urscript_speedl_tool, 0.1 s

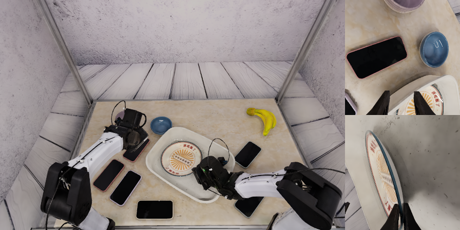R 79 837 410, -45 67 59, 40 74 -53, 4. L -167 752 521, 8 85 52, 72 -41 56, 33. Camera 885, -2 75 66, 100 2 0

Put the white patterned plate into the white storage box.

speedl(in_tool([-0.002, -0.003, 0.001, 0.00, 0.00, 0.00]), a=5) # right
rq_move(255) # right
speedl(in_tool([0.000, 0.000, 0.000, 0.00, 0.00, 0.00]), a=5) # left
rq_move(162) # left
